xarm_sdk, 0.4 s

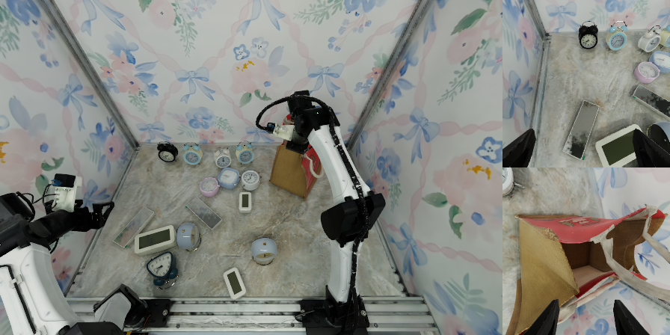R 496 -217 272, 55 -10 -83, 77 -32 55, 51. L 243 410 261, 80 -6 -60, -7 -100 0, 92. Camera -46 -48 796, 63 0 -78, 0 -100 0
right.set_servo_cartesian([496.1, -217.2, 272.1, 146.4, -5.6, 71.2])
right.set_gripper_position(476)
left.set_servo_cartesian([243.5, 409.5, 261.1, 179.8, -53.2, -4.0])
left.set_gripper_position(849)

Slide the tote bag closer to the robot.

right.set_servo_cartesian([500.9, -220.8, 259.7, 147.3, -5.1, 71.1])
right.set_gripper_position(482)
left.set_servo_cartesian([243.4, 409.4, 261.1, 179.8, -53.1, -4.0])
left.set_gripper_position(850)
